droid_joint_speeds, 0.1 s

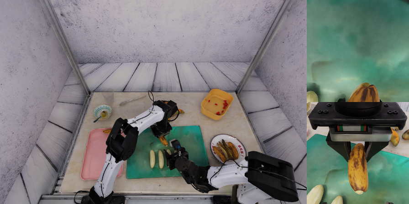R joints 69 87 24 36 40 18, 230 -17 113, 85 40 -35, 42 -91 0, 52. L joints -41 128 108 -71 0 -65, 328 29 77, -1 1 -100, 43 -90 -1, 24. Camera -133 63 888, 66 1 -75, 0 -100 -1

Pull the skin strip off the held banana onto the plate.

[-0.20, 0.42, 0.09, 0.59, -0.21, -0.12, 0.40, 0.00, 0.00, 0.00, 0.00, 0.00, 0.00, 0.74]
